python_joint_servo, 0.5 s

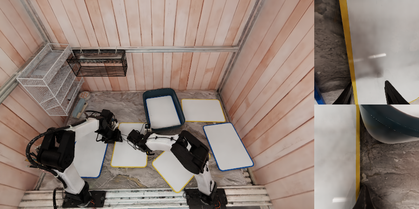R joints 56 115 72 -33 27 55, 290 -14 14, 49 -7 -87, -6 -100 5, 0. L joints -13 103 62 -45 18 -13, 304 184 21, -1 -31 -95, -1 -95 31, 50. Camera -114 -60 881, 64 -1 -77, -2 -100 0
right.servo_j([0.976, 1.998, 1.250, -0.580, 0.473, 0.954])
right.gripper.move(0.000)
left.servo_j([-0.224, 1.798, 1.088, -0.778, 0.315, -0.219])
left.gripper.move(0.050)

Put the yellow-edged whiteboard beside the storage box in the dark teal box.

right.servo_j([0.956, 1.966, 1.184, -0.514, 0.415, 0.929])
left.servo_j([-0.174, 1.783, 1.076, -0.771, 0.567, -0.179])
